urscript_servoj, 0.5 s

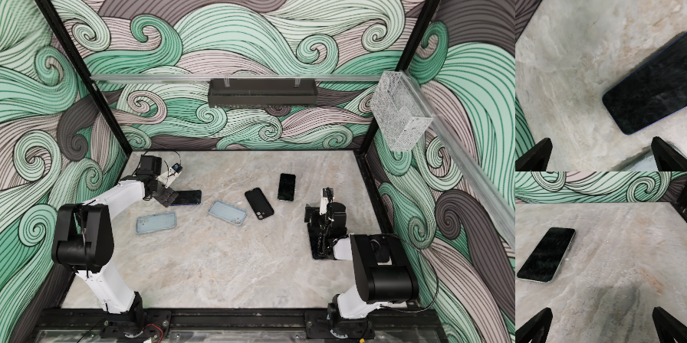R joints 2 89 22 39 1 1, 379 -297 73, 89 1 -46, 1 -100 0, 93. L joints -2 103 69 -24 -9 38, 445 312 89, 54 13 -83, -49 -76 -43, 93. Camera -133 -63 885, 65 0 -76, 0 -100 0
servoj([0.0288, 1.5592, 0.3788, 0.6847, 0.0107, 0.0108]) # right
rq_move(0) # right
servoj([-0.0339, 1.8026, 1.2043, -0.4135, -0.1531, 0.6618]) # left
rq_move(0) # left

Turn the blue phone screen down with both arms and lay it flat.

servoj([-0.0746, 2.2273, 1.8976, -1.1249, -0.0199, 1.3242]) # left
